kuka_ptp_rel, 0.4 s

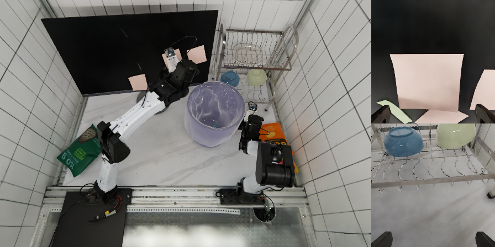R joints -7 88 25 38 1 2, 388 -356 85, 90 -13 -42, -15 -99 -1, 93. L joints -46 121 127 -34 -50 -37, 479 -2 342, 95 13 -30, 20 -95 24, 92. Camera -139 -42 955, 48 0 -88, 0 -100 0

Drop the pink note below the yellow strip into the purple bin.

L: PTP_REL {A1 1.51, A2 1.63, A3 1.03, A4 1.86, A5 1.63, A6 1.69}
L: GRIP(92.8)
